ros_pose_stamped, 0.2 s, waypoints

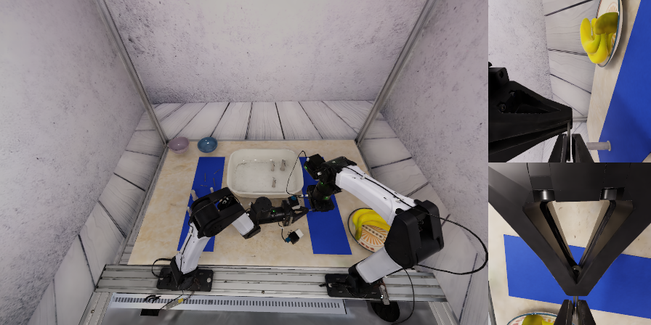R 240 -180 133, -2 4 -100, 99 16 -1, 3. L 234 -144 122, 17 -99 -1, -1 1 -100, 3. Camera -157 50 862, 65 6 -76, 4 -100 -4
right_pose: {position: {x: 0.2398, y: -0.1795, z: 0.1327}, orientation: {x: -0.646, y: -0.763, z: -0.011, w: 0.022}}
right_gripper: {position: 0.0031}
left_pose: {position: {x: 0.2340, y: -0.1440, z: 0.1223}, orientation: {x: -0.063, y: 0.708, z: -0.701, w: 0.058}}
left_gripper: {position: 0.0033}

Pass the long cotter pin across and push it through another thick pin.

right_pose: {position: {x: 0.2401, y: -0.1794, z: 0.1327}, orientation: {x: -0.646, y: -0.763, z: -0.011, w: 0.023}}
right_gripper: {position: 0.0154}
left_pose: {position: {x: 0.2327, y: -0.1440, z: 0.1234}, orientation: {x: -0.062, y: 0.707, z: -0.702, w: 0.058}}
left_gripper: {position: 0.0000}
